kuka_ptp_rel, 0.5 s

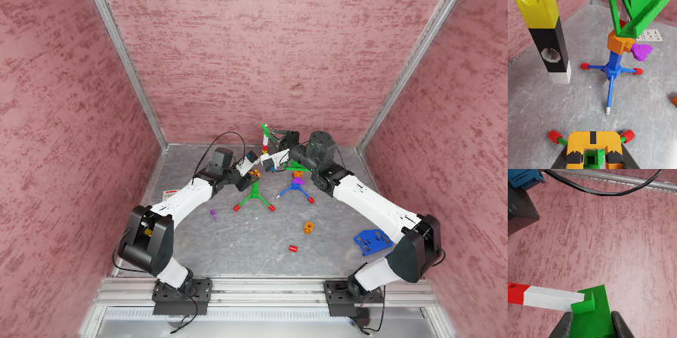R joints 33 89 77 11 -12 -97, 407 2 396, 71 70 -4, -8 13 99, 33. L joints -23 90 63 -10 31 21, 375 58 210, 44 -73 -52, -86 -52 0, 34. Camera -120 75 863, 63 -2 -78, 0 -100 3

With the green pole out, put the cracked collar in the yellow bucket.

R: GRIP(20.0)
L: PTP_REL {A1 3.31, A2 -5.77, A3 3.43, A4 -22.01, A5 -1.15, A6 6.78}
L: GRIP(17.8)
